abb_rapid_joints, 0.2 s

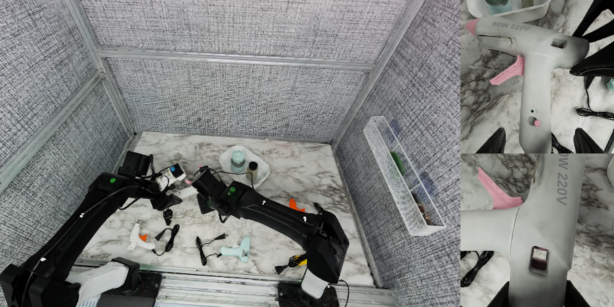R joints 59 100 85 -42 12 29, 258 60 181, 45 35 -82, 48 -87 -11, 41. L joints -12 66 62 -56 27 37, 251 171 220, 35 -54 -76, -84 -54 0, 62. Camera -111 -30 879, 65 2 -76, 6 -100 2
T_ROB_R: MoveAbsJ [59.4,99.6,84.6,-41.6,11.8,28.9], vmax, fine, tool0;
T_ROB_R: g_MoveTo 41.4;
T_ROB_L: MoveAbsJ [-12.1,65.6,62.0,-55.6,27.1,37.2], vmax, fine, tool0;
T_ROB_L: g_MoveTo 61.7;

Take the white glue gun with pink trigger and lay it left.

T_ROB_R: g_MoveTo 0.0;
T_ROB_L: MoveAbsJ [-14.2,66.7,58.7,-50.7,24.0,34.8], vmax, fine, tool0;
T_ROB_L: g_MoveTo 62.8;
